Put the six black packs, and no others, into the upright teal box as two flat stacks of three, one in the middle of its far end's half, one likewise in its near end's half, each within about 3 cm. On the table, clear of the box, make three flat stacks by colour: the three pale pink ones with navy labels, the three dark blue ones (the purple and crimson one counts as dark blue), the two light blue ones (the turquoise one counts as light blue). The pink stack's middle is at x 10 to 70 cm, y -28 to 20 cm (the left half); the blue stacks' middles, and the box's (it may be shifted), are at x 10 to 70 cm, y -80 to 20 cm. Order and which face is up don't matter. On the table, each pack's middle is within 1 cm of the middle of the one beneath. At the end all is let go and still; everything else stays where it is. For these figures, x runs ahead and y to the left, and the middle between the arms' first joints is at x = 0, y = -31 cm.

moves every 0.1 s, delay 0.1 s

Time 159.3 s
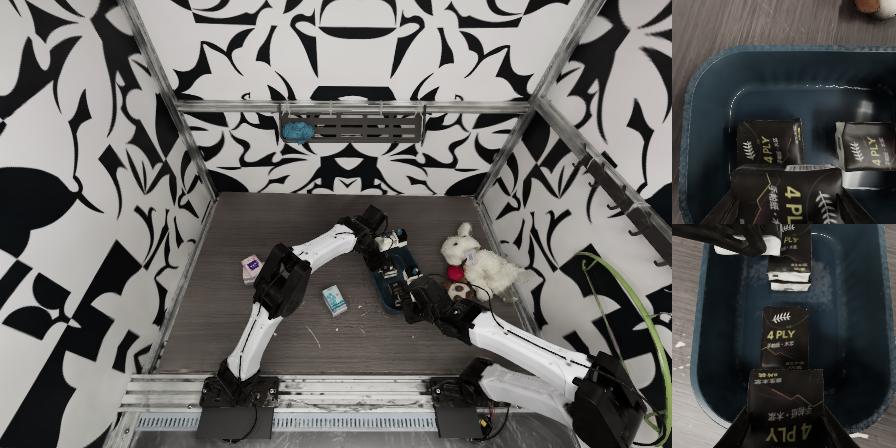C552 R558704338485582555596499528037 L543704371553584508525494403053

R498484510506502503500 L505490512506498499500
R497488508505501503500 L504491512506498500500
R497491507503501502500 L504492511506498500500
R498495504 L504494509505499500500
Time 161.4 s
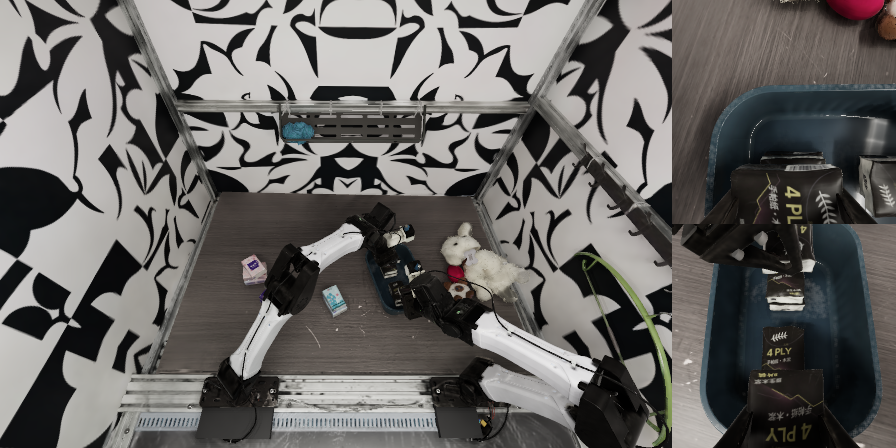C552 R557699341484578560596499526037 L551707377554583514526499403053

L499516499
L498507499
L497506498
L496507497
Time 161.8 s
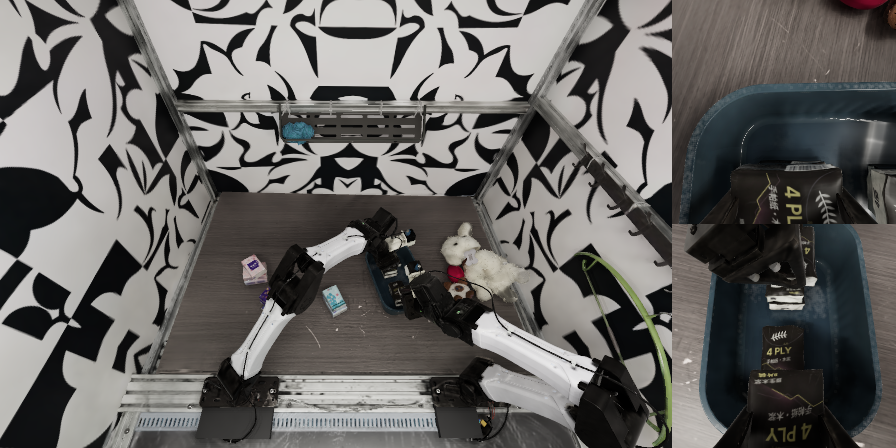C552 R557700341484578560596499526037 L552709378555582514526500403053

L496510497
L496513496
L496511497499499502529
L497508498499499502529
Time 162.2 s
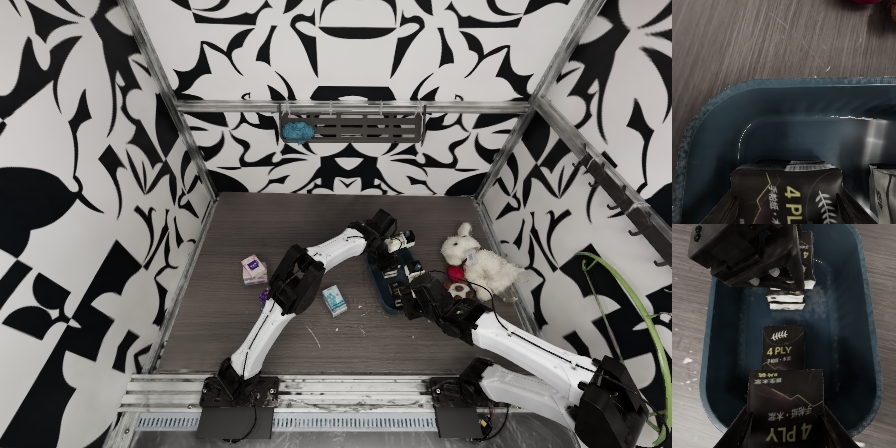C552 R557700341484578560596499527037 L551711377554583514526499403064

L498505499499499501517
L498504498
L498504498
L498504498
L495479495
L493453493501500500500
